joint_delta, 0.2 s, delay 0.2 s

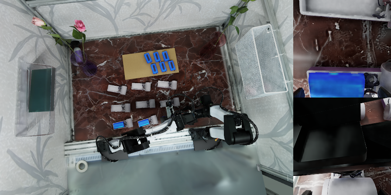R joints 0 88 17 -28 -60 -99, 124 -160 29, -8 87 -49, 100 7 -3, 76. L joints -76 121 89 -56 -10 -82, 123 -82 40, 16 1 -99, 11 -99 1, 86. Camera 108 72 1103, 16 -2 -99, -11 -99 0

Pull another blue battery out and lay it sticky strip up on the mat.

R516501490556496535501 L500504478516501511501
